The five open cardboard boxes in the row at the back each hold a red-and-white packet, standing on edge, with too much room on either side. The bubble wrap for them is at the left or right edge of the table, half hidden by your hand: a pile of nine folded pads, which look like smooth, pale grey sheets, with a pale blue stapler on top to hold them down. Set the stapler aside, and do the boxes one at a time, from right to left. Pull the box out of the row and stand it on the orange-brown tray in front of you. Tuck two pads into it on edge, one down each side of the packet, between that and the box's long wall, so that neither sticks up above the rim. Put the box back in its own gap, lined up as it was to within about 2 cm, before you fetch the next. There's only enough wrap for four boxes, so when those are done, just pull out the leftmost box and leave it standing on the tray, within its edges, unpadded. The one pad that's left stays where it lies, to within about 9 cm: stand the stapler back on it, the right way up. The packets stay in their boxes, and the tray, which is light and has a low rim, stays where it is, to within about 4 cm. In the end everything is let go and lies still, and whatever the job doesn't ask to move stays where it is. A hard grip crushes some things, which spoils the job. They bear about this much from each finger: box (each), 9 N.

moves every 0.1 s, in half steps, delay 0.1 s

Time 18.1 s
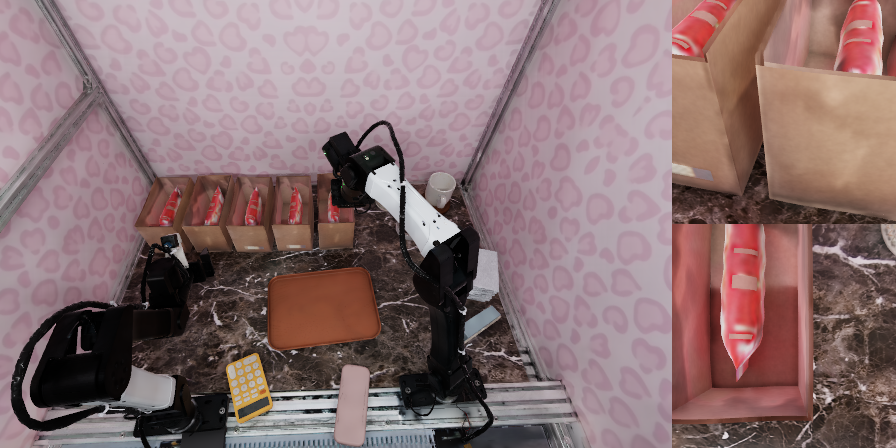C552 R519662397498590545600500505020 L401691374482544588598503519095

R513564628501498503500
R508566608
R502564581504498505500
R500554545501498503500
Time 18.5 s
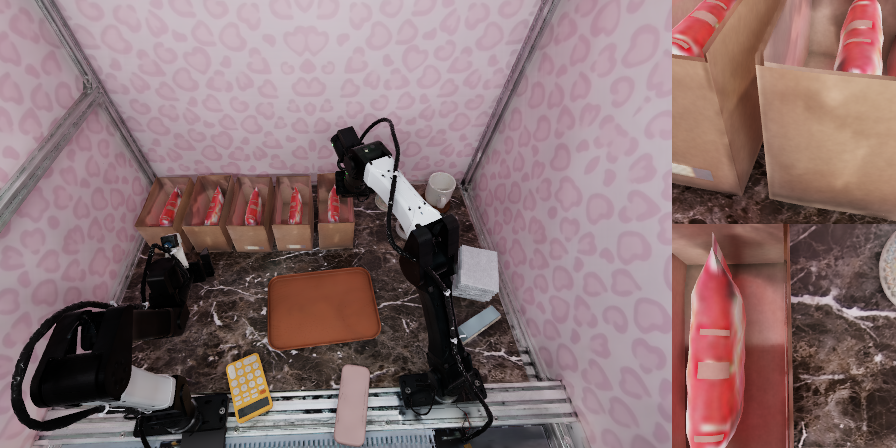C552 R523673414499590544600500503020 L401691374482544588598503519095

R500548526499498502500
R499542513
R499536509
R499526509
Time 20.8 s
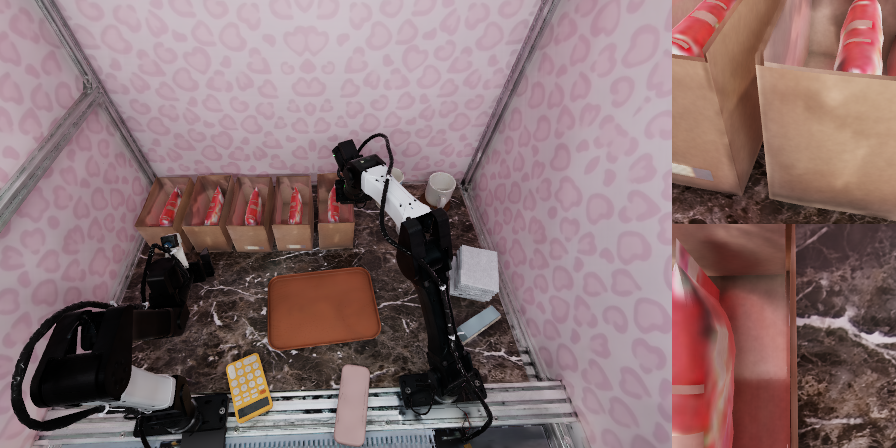C552 R522688419498590544600501504020 L401691374482544588598503519095

R496522507501500503486
R493510507501500503485
R492504505501498510494
R489502503499498516500
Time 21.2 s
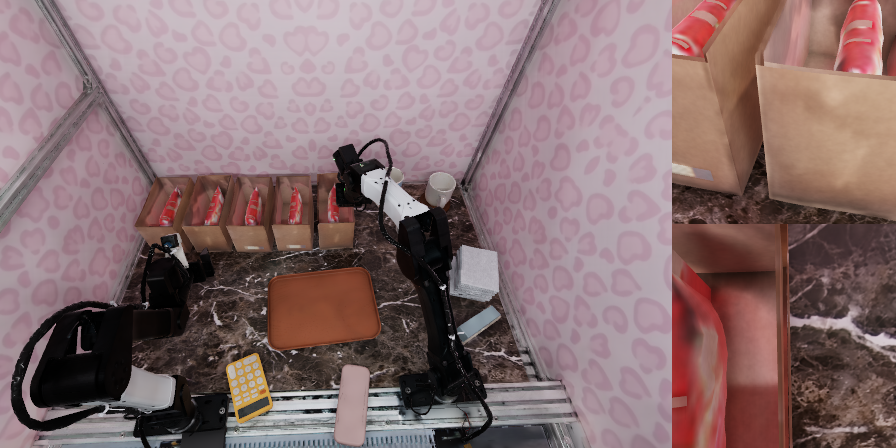C552 R522690419497590544600501504003 L401691374482544588598503519095

R494502499497500517500
R498504496497500517500
R503496488494500510500
R506486478491502504500
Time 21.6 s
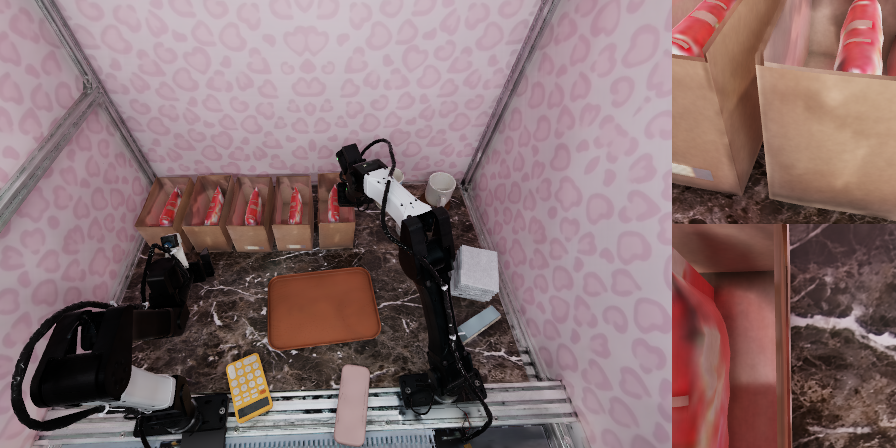C552 R523690419493590543600505504004 L401691374482544588598503519095

R507460474490502496500
R507432469491502495500
R499404467501504498500
R494382468512504503500
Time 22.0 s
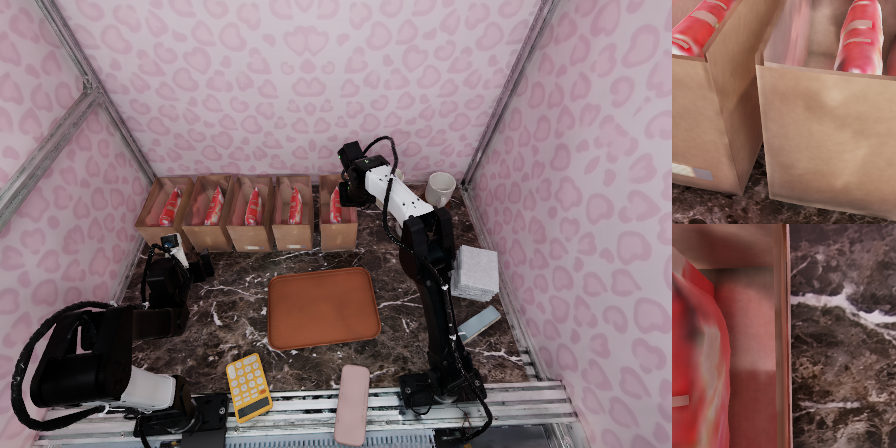C552 R524688416495592538600503504004 L401691374482544588598503519095

R492390441517506506500
R487384410524506510500
R492392380523506512500
R492402375525506513500
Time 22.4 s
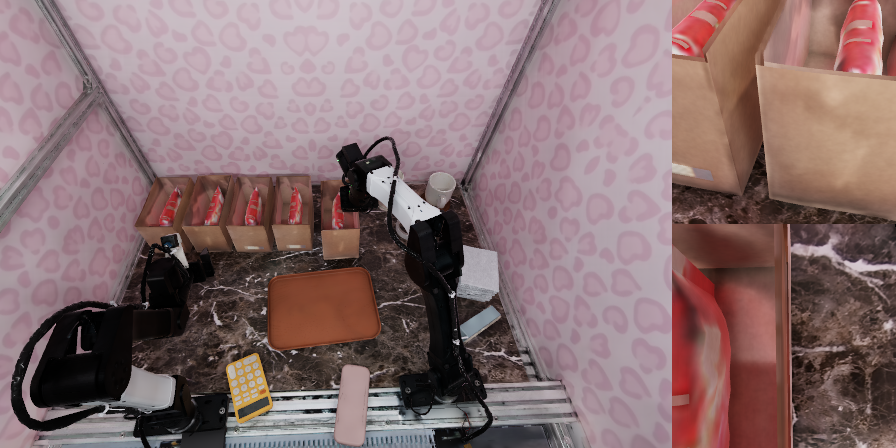C552 R525682401498594535600500504004 L401691374482544588598503519094

R495420382523508512500
R500438382520510510500
R502448382518510509500
R503450380518510509500
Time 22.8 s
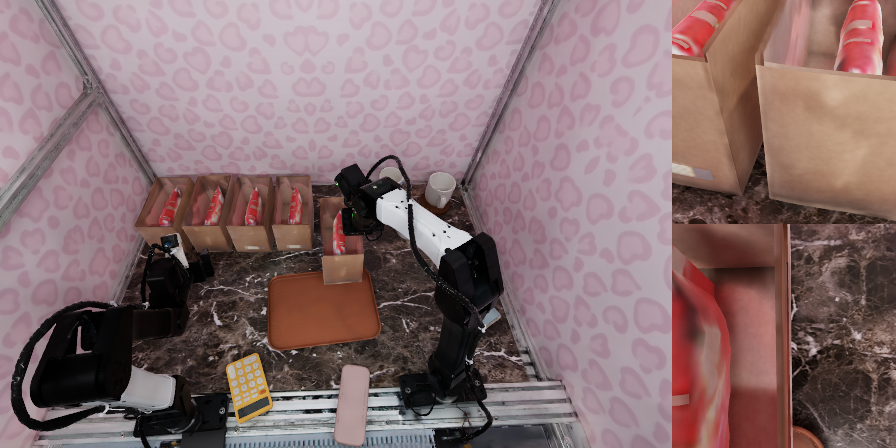C552 R526678380498593536600500504004 L401691374482544588598503519095

R503448389518510509500
R502450398517508510500
R500454427517506510500
R501462449514504508500
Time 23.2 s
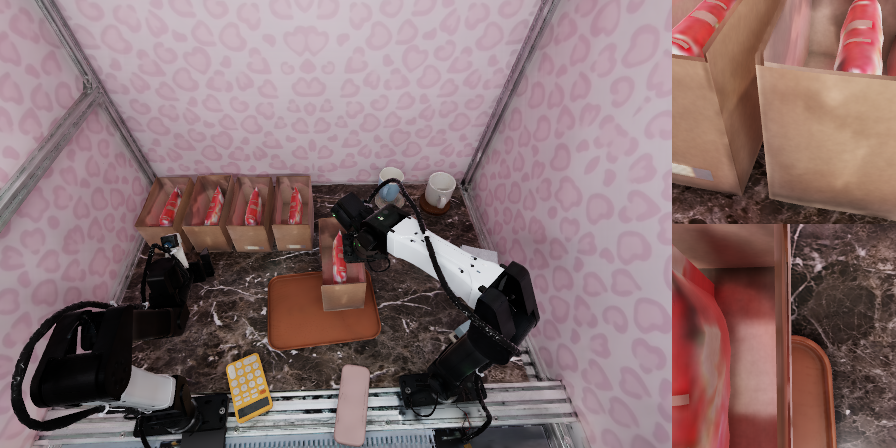C552 R526676359497592538600501506004 L401691374482544588598503519095

R501466479514506508500
R502468497512508507500
R503468502512508507500
R502464504514506508500
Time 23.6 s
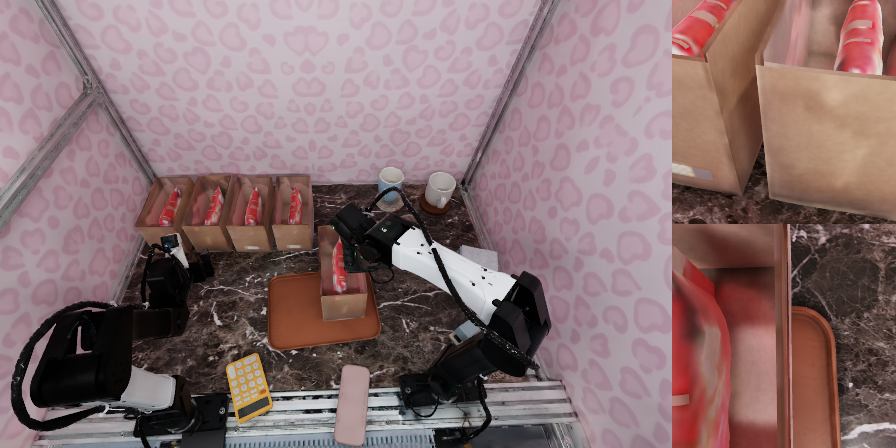C552 R526676356496592538600501506004 L401691374482544588598503519094

R502464504512506507500
R502464504512506507500
R500468504512504507500
R498476503509502505500
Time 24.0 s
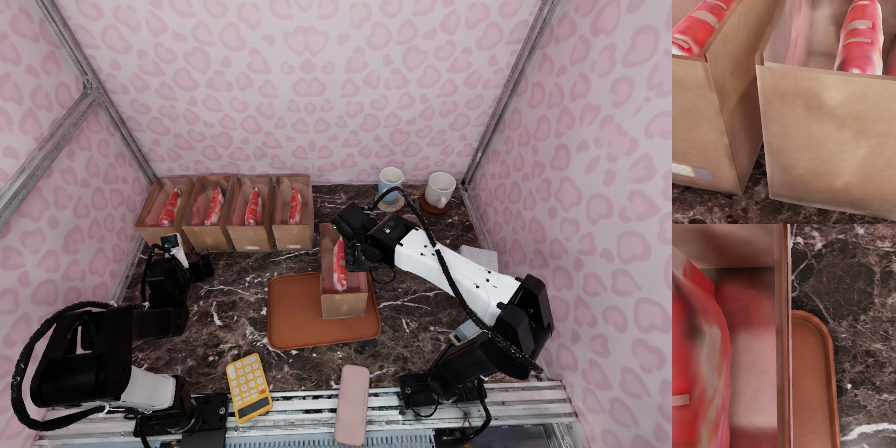C552 R526673355496591541600503504004 L401691374482544588598503519094

R495486504505502503500
R495494504
R495496504
R495496504
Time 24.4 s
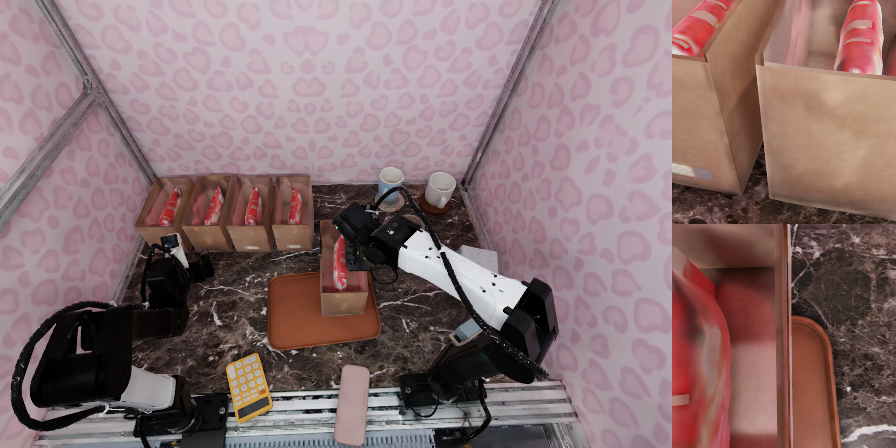C552 R526672355495590543600504503004 L401691374482544588598503519094

R495496504
R495496504
R496498502
hold
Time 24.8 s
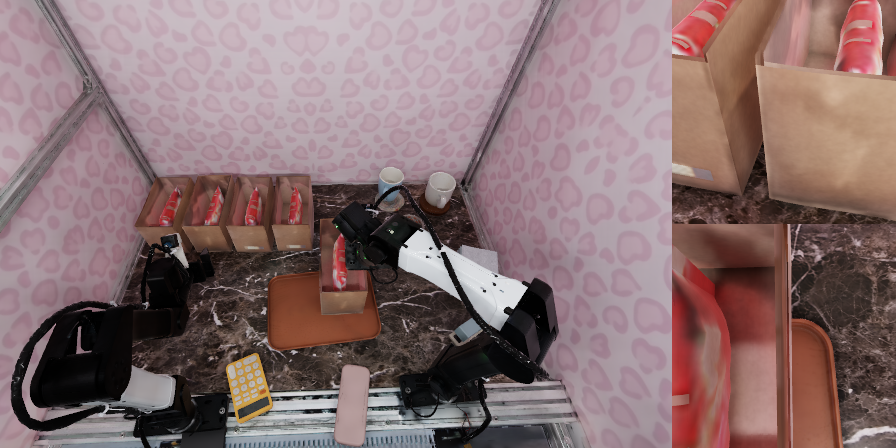C552 R526672356495590543600504503004 L401691374482544588598503519094

hold
hold
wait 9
R491500504502486501500
R482500503501472503500
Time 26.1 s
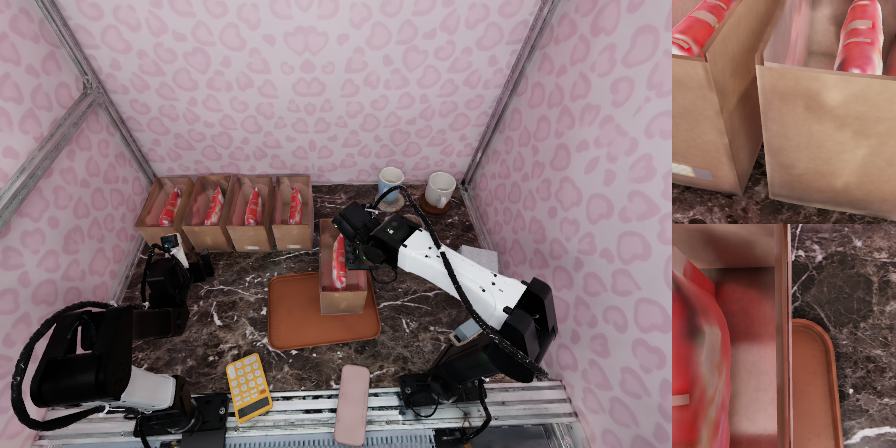C552 R526672356495590543600504504004 L401691374482544588598503519094

R472500504501450503500
R467502501499432502500
R467506501499420502500
R466508498499410502500
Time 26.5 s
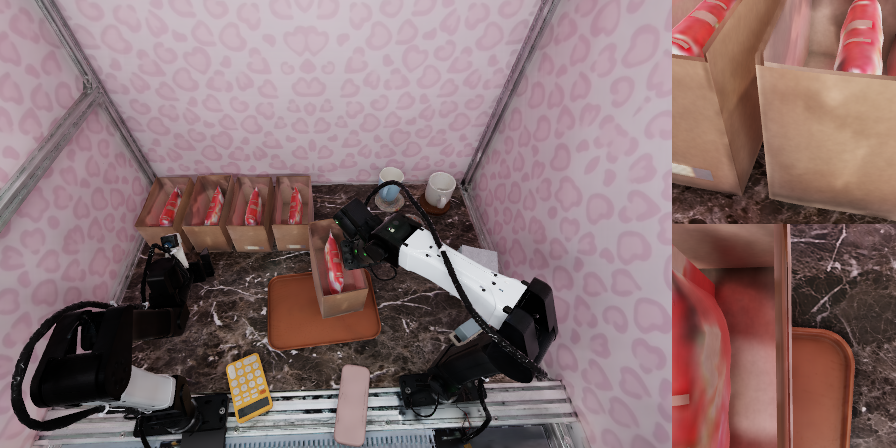C552 R521671359483590541596505528004 L401691374482544588598503519094

R464512494499406502500
R460514489499404502500
R455518486496404502500
R451514484495404504500
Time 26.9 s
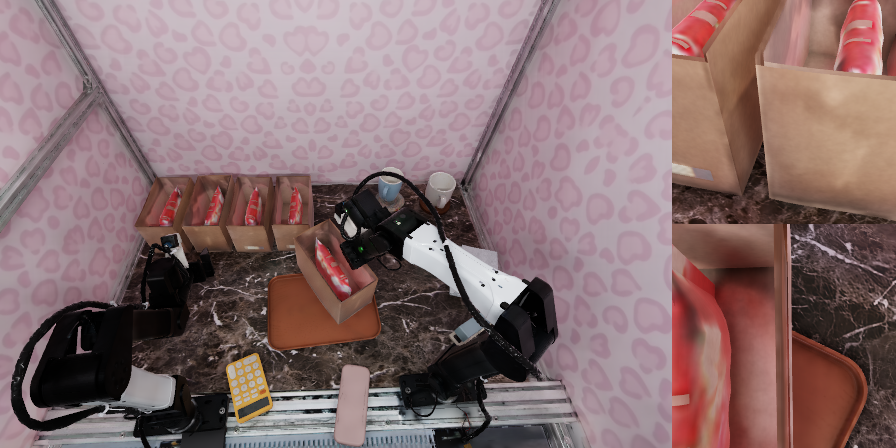C552 R518672362472590533580503560004 L401691374482544588598503519094

R447506484496406507500
R447502479496406507500
R448506470493406507500
R450512462491406506500
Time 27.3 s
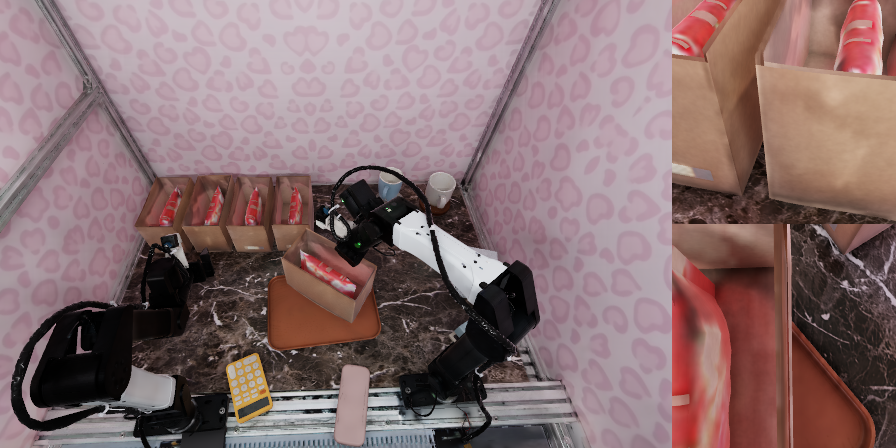C552 R507673366461590518545501589004 L401691374482544588598503519094

R451520458490408505500
R451524458490412505500
R451532461490424508500
R455540463490436508500
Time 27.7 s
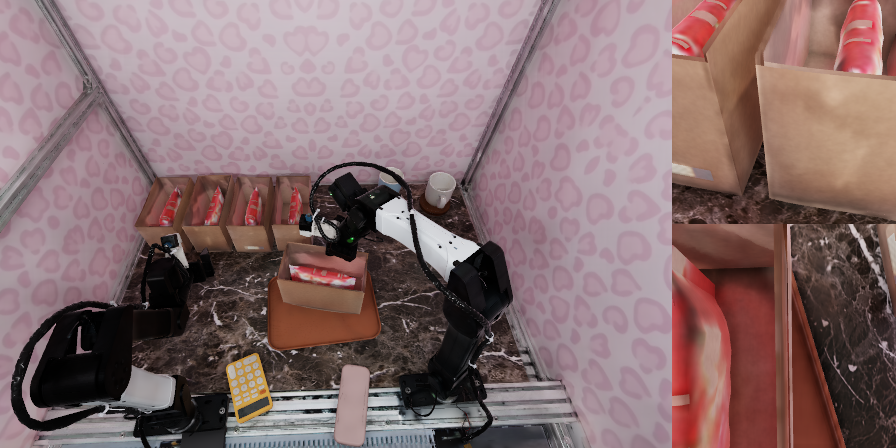C552 R498677367458591505508499600004 L401691374482544588598503519094

R468546461489456507500
R477546465486472508500
R488540467486484508500
R495542462481488507500
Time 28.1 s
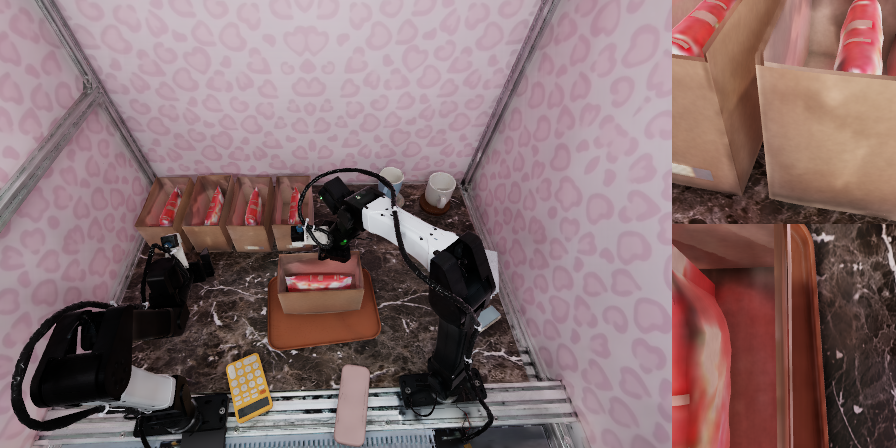C552 R493682367458591501494496600004 L401691374482544588598503519094

R500544458479490504500
R501542456477492502500
R503534457476492504500
R504528455476492504500
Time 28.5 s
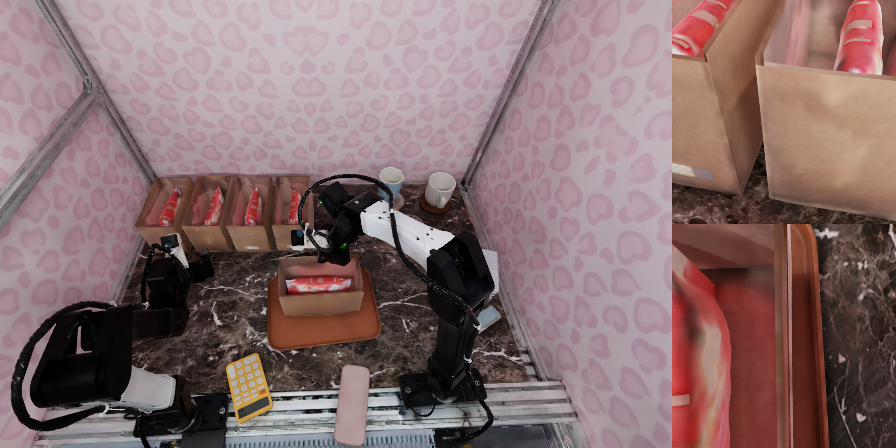C552 R493686367458591500493497600004 L401691374482544588598503519094

R504522455476492504532
R504520455479492504532
R506520457477492502518
R510522457479494499500
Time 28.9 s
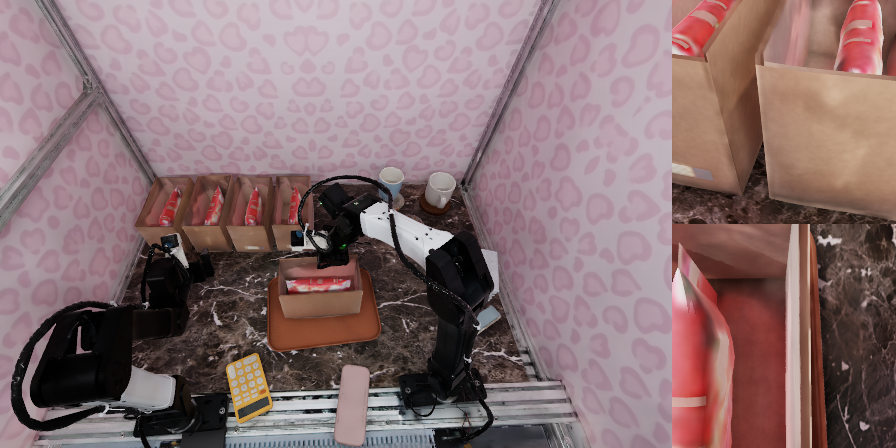C552 R492686367456590499492497600035 L401691374482544588598503519094

R510524457479494499500
R512524458479494499500
R524512454477494495500
R532496456479492492500
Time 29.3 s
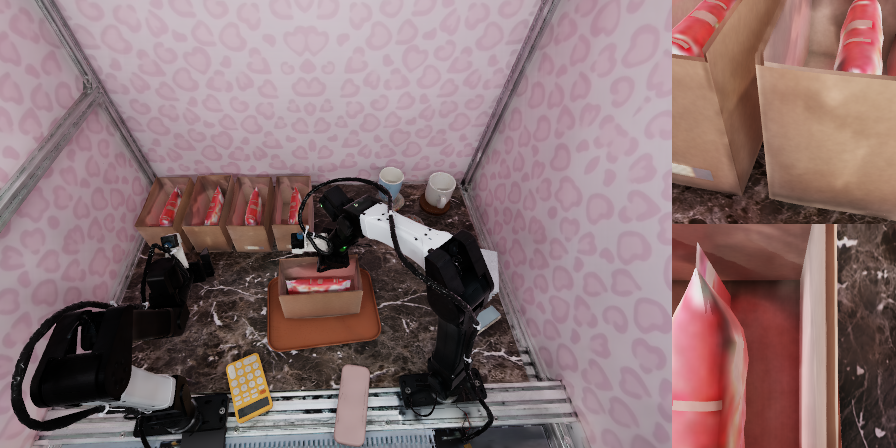C552 R492688365456590495491501600035 L401691374482544588598503519094

R543464468483494494500
R551434478486496496500
R555406491496500507500
R558392493504504517500
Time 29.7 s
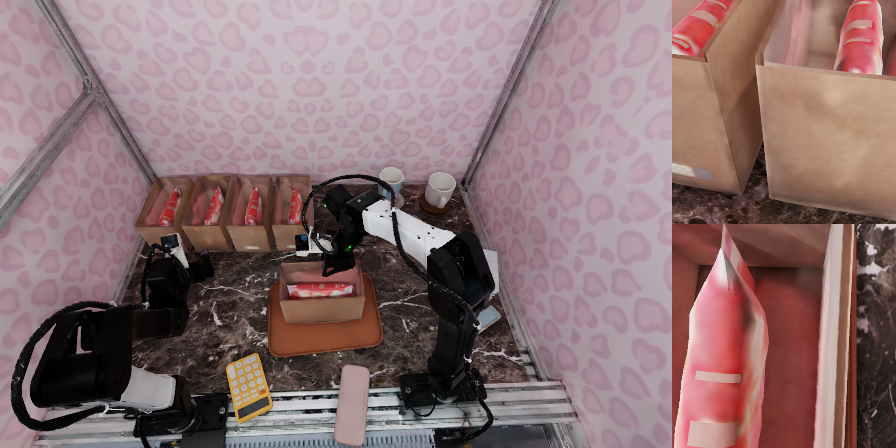C552 R497683362458590487489509599035 L401691374482544588598503519094

R581402463505512529500
R600420437506516539500
R621444403501518540500
R619454395498516541500
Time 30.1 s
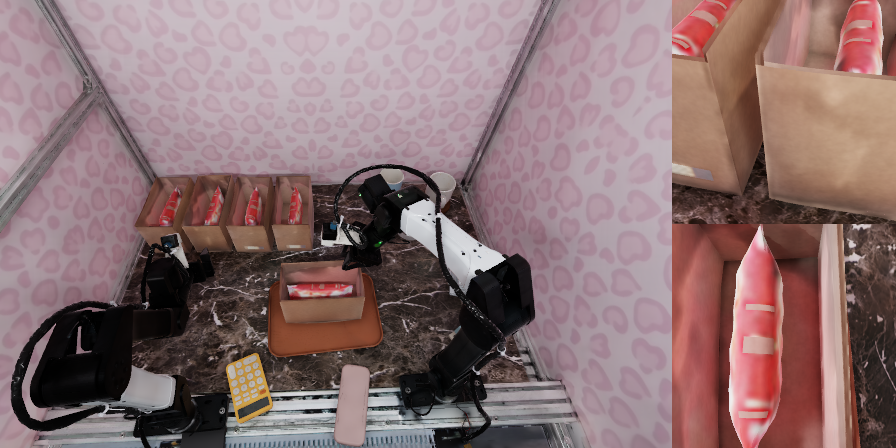C552 R515671354444582495498505600035 L401691374482544588598503519094

R612458395500516542500
R609462391498514541500
R595466406499514537500
R580470420501514533500
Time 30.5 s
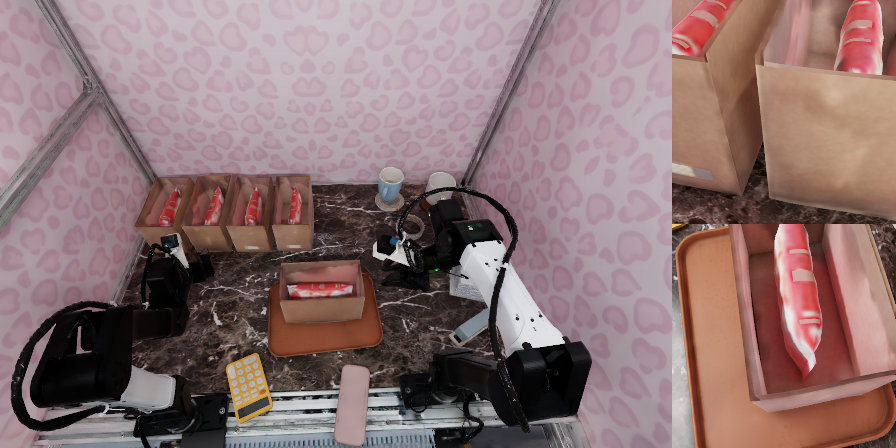C552 R534665343431572508512501599035 L401691374482544588598503519094

R556482448500512523500
R539492470501510514500
R515494479499502509500
R502496482498498508500
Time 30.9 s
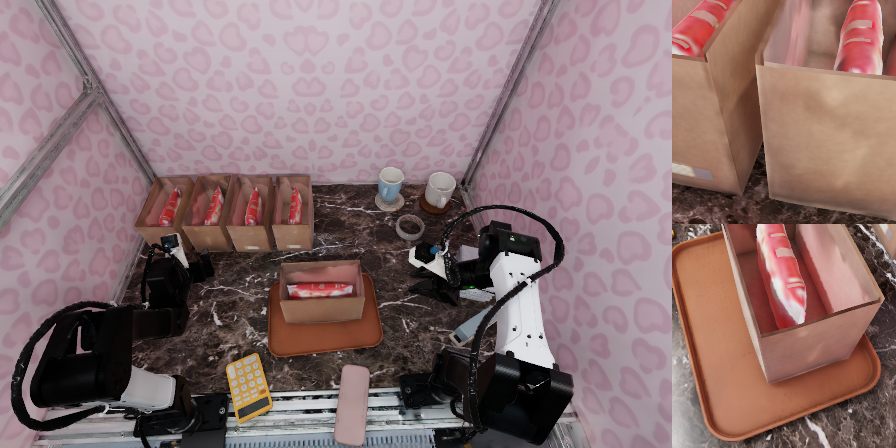C552 R548662338427565519524499597035 L401691374482544588598503519094

R494498482494498506500
R493498484493500507500
R493498484491500506500
R493498484491500506500
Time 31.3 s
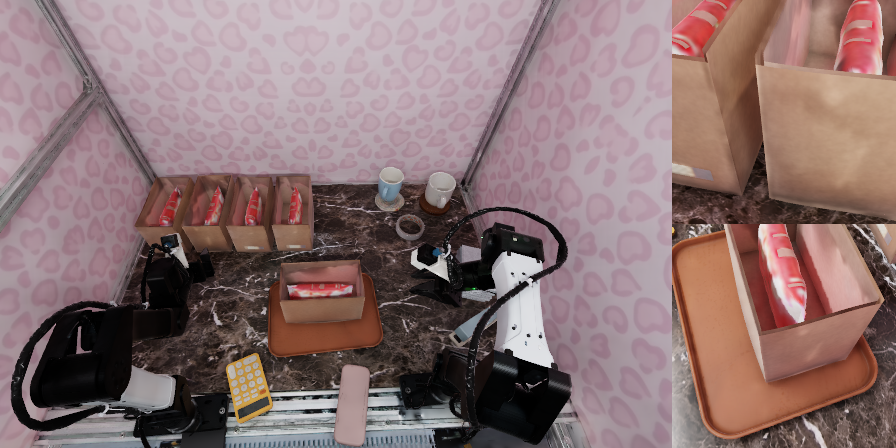C552 R547662338426564518522498597035 L401691374482544588598503519094

R494498487492502505500
R495498490492502505500
R496498491493502503500
R497498493494502501500
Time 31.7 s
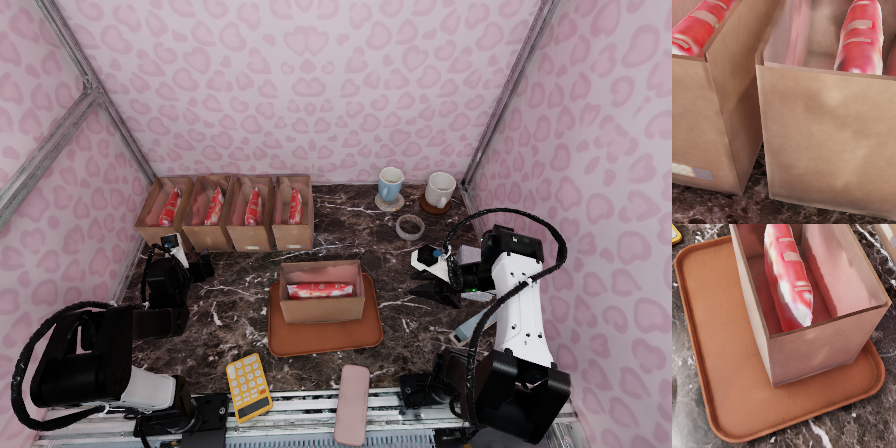C552 R547662337425564518522499597035 L401691374482544588598503519094

R498498492
R498498492
R498498492
R498498492
R497498493
R497500493
R497500493
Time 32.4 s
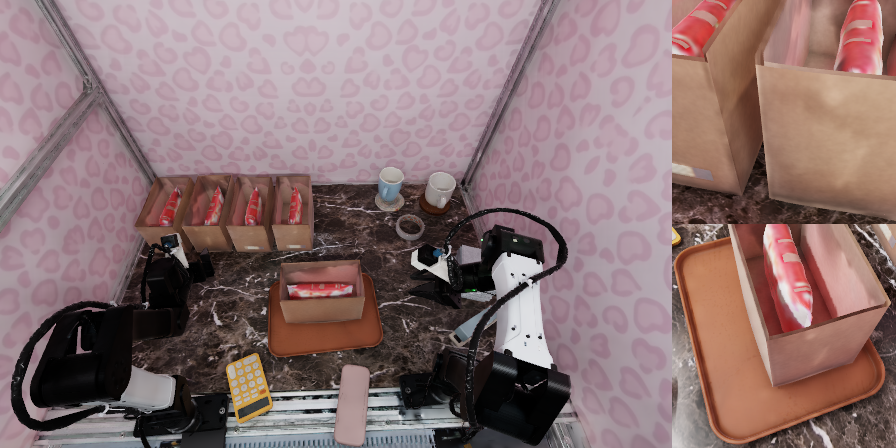C552 R547662337425564518523500597035 L401691374482544588598503519094

R499500494
R499500494
R499500494
R510506506495508497464
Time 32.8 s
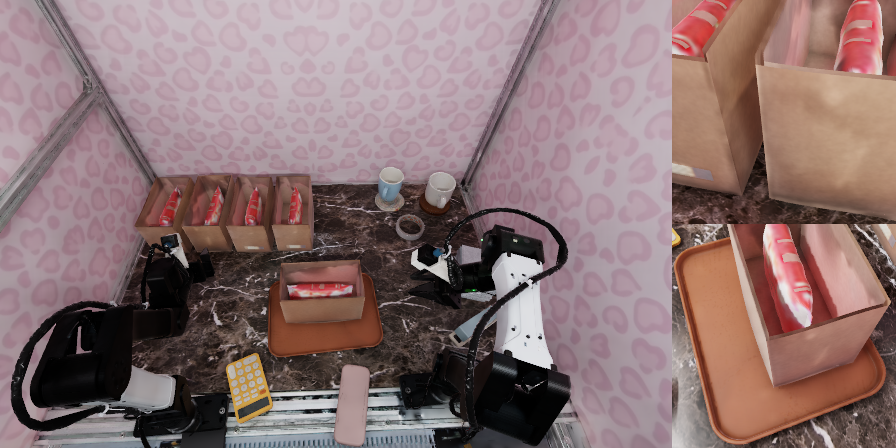C552 R547662337425564518524500597035 L401691374482544588598503519094

R522512521492520490464
R550518545489544479486
R575524569491562469500
R606526603498584457500
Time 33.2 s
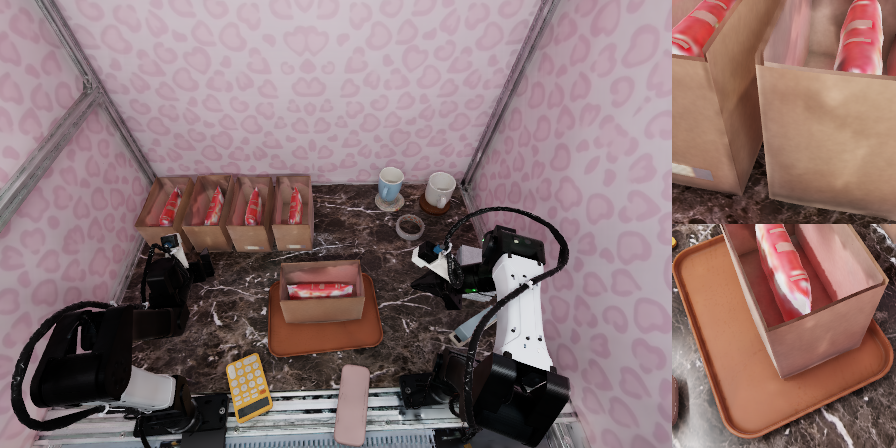C552 R550664337430569520538512592000 L401691374482544588598503519094

R630526632508600446500
R644524643511610441500
R650520646514614438500
R647516642516614439500
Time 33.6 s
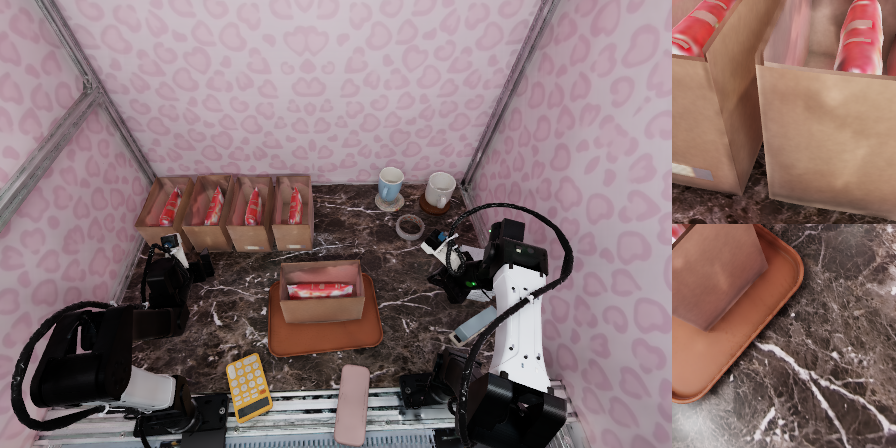C552 R566671344462586535576508565000 L401691374482544588598503519094

R644510640521614440500
R638508639522612441500
R632508636524610442500
R620510633526604443500
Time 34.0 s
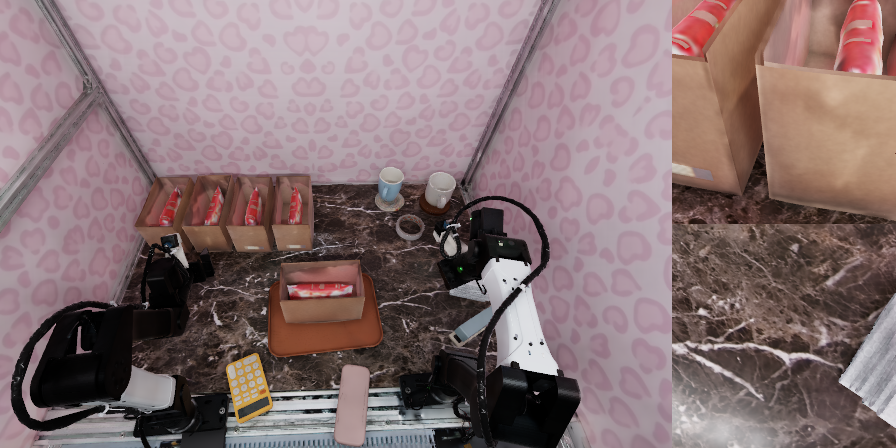C552 R582678351504595531596488525000 L401691374482544588598503519094

R610508631527600444500
R591502627530584451500
R575492626534570455500
R552484617539546468500
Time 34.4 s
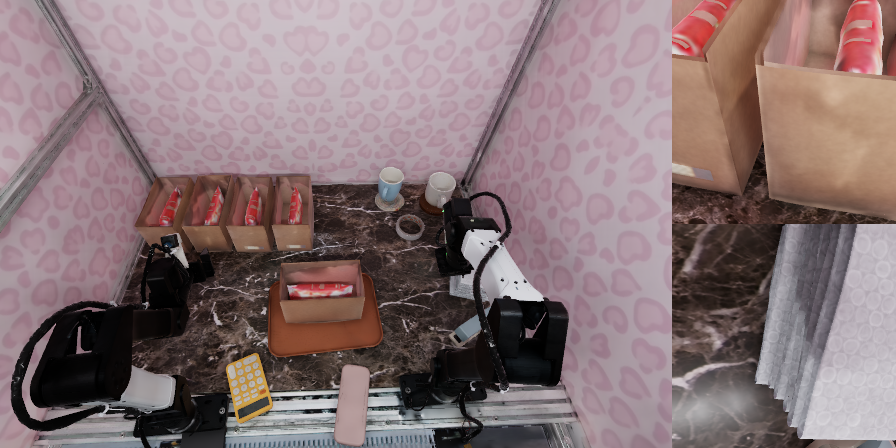C552 R591686356532594514595469494000 L401691374482544588598503519094

R533482607538528476500
R522474594538514484500
R519470587539508486500
R517470583538504488500
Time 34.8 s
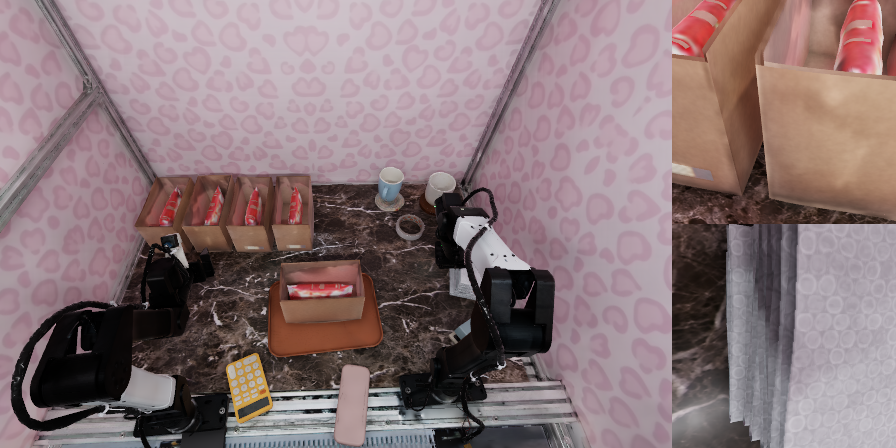C552 R594687359541591508590461482000 L401691374482544588598503519094

R516470580538504488500
R516472580538502488500
R516472580538502488500
R512474576535502489500
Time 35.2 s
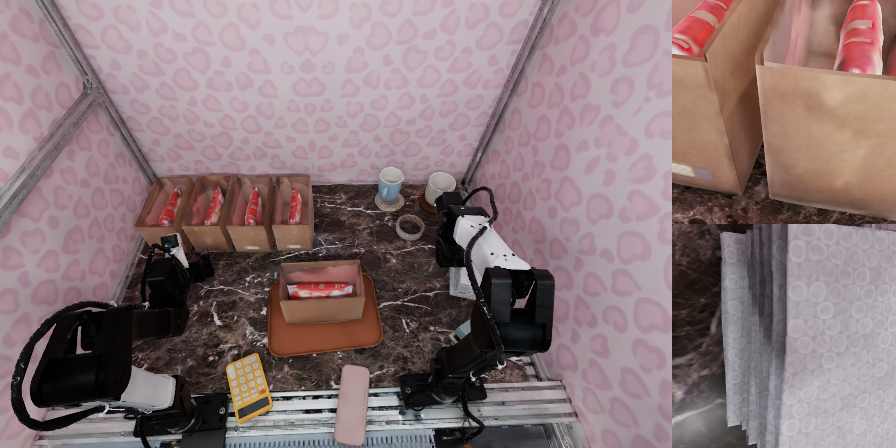C552 R595687360542590509590460481000 L401691374482544588598503519094

R507478568533502492500
R505482557528500496500
R502488546524500499500
R500490538519500500500
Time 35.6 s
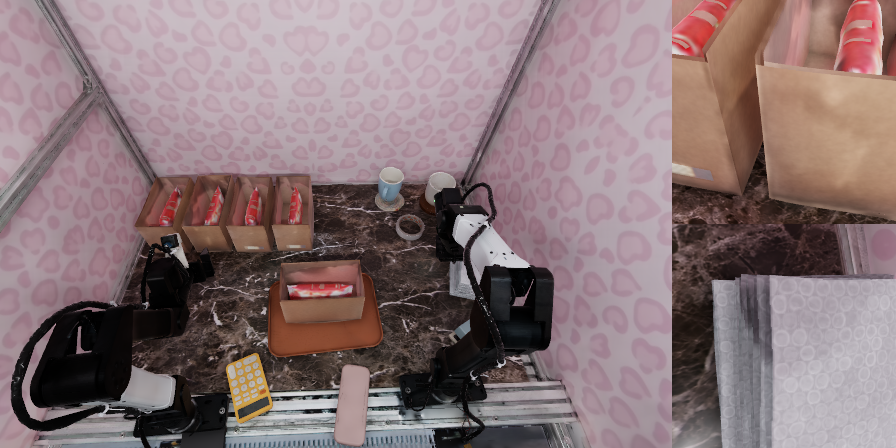C552 R596685365546587517588459477000 L401691374482544588598503519094

R501492529514500499500
R499494521509500501500
R499496513506500501500
R500498507
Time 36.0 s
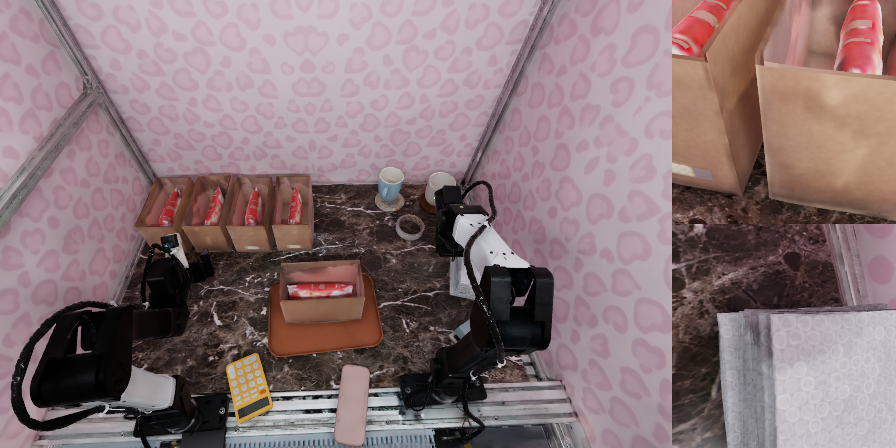C552 R596684369546586521588460474000 L401691374482544588598503519094

hold
hold
hold
hold
